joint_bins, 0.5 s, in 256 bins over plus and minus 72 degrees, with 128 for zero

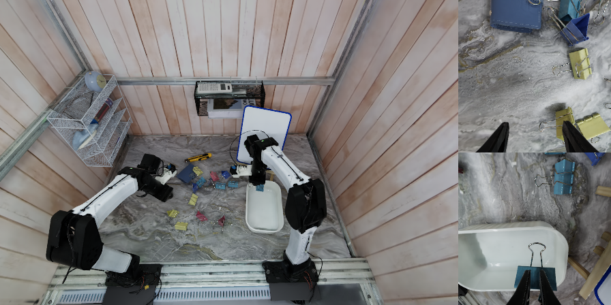R joints 20 107 95 -78 -1 -62, 328 -185 134, -1 3 -100, 99 -16 -2, 13. L joints -13 86 61 -51 7 18, 301 217 100, 22 -18 -96, -52 -85 4, 56. Camera -115 -60 895, 63 -1 -78, -2 -100 0

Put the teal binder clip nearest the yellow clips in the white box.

123 132 104 156 128 123 0 105 166 172 115 118 88 154
